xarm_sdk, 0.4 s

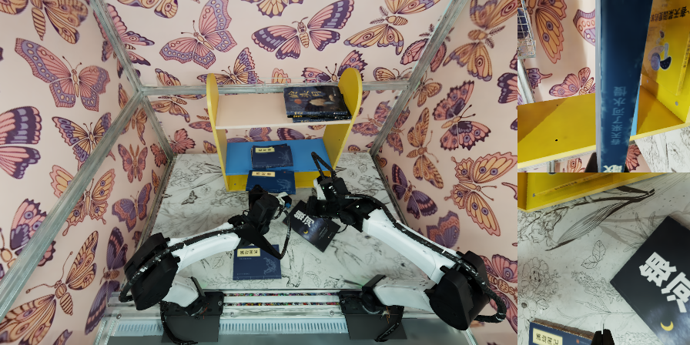R 289 -102 175, 49 44 -75, 5 -88 -48, 0. L 338 80 230, 96 5 -26, -26 3 -96, 10. Camera -126 66 883, 64 1 -77, -1 -100 -2
right.set_servo_cartesian([289.0, -102.4, 174.7, -147.4, -27.2, -12.8])
right.set_gripper_position(0)
left.set_servo_cartesian([337.7, 80.0, 230.3, -105.1, 2.2, -87.8])
left.set_gripper_position(88)

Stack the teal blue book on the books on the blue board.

right.set_servo_cartesian([289.2, -112.5, 177.6, -147.4, -28.1, -15.5])
left.set_servo_cartesian([376.9, 61.7, 258.3, -102.7, 2.7, -81.9])
left.set_gripper_position(0)
